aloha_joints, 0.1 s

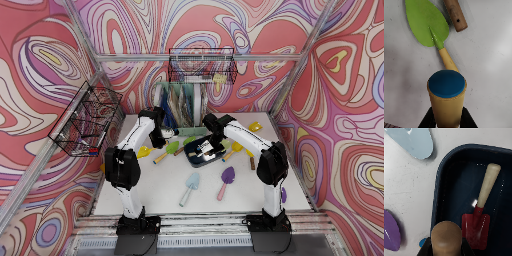R joints 36 116 105 -73 -10 -86, 320 -44 137, -2 21 -98, 86 50 9, 23. L joints -13 108 97 -75 -1 56, 360 227 150, 8 0 -100, -93 -37 -7, 22. Camera -127 55 880, 64 -1 -77, -2 -100 0
[-0.226, 1.878, 1.696, -1.316, -0.014, 0.982, 0.23, 0.620, 2.016, 1.825, -1.274, -0.183, -1.493, 0.24]

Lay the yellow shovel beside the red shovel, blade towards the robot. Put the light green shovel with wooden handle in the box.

[-0.085, 2.072, 1.982, -1.417, 0.010, 0.502, 0.00, 0.676, 2.282, 2.167, -1.427, -0.155, -1.351, 0.00]
